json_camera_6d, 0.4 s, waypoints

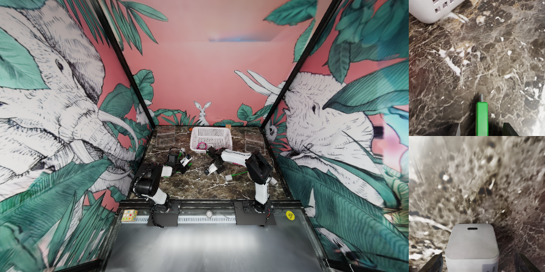R 99 265 915, -2 63 78, -54 -66 52, 66. L -131 239 943, 54 9 84, 65 59 -48, 38. Camera 900, 2 -63 -77
{"right": {"position": [0.099, 0.265, 0.915], "rotation": [-0.841, 0.413, -0.351, -0.541, -0.660, 0.521], "gripper": 0.066}, "left": {"position": [-0.131, 0.239, 0.943], "rotation": [0.535, -0.804, -0.261, 0.650, 0.588, -0.480], "gripper": 0.038}}

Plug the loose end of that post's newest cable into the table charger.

{"right": {"position": [0.099, 0.265, 0.915], "rotation": [-0.841, 0.411, -0.352, -0.541, -0.659, 0.522], "gripper": 0.066}, "left": {"position": [-0.129, 0.238, 0.945], "rotation": [0.545, -0.800, -0.253, 0.644, 0.592, -0.485], "gripper": 0.038}}
